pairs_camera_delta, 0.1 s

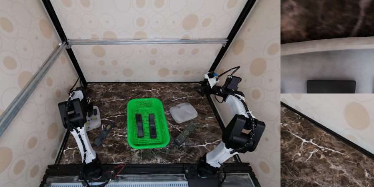R 391 -54 846, -63 -31 71, 74 -51 44, 75. L -401 158 997, -1 65 76, 97 -17 16, 39. Camera 881, 1 -65 -76

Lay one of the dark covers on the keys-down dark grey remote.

R: position x=+0 y=+0 z=+0 rotation rx=-0.1 ry=+0.0 rz=+0.1 grip=-1 | L: position x=+0 y=+0 z=+0 grip=-18
